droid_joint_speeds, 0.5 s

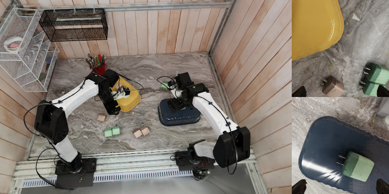R joints 15 69 57 -58 1 -12, 250 -240 139, 31 8 -95, 44 -90 6, 92. L joints -32 100 81 -66 5 33, 276 106 111, 3 -13 -99, -92 -40 3, 92. Camera -188 -47 948, 52 -3 -85, -7 -100 -1

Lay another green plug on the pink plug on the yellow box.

[0.12, 0.04, 0.02, -0.05, -0.04, -0.21, 0.01, -0.14, -0.31, -0.50, 0.17, 0.02, 0.13, 0.00]
